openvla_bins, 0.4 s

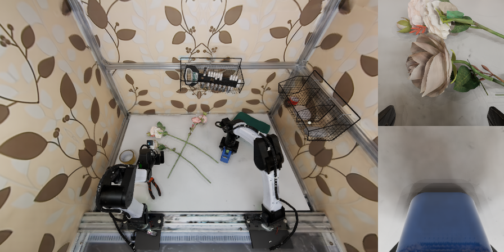R 246 161 999, 3 68 74, 91 29 -30, 61. L -213 168 972, 5 -27 96, 100 -1 -5, 93. Camera 905, -1 -64 -77

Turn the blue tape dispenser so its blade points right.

125 133 123 126 68 57 116 128 128 128 128 128 128 255
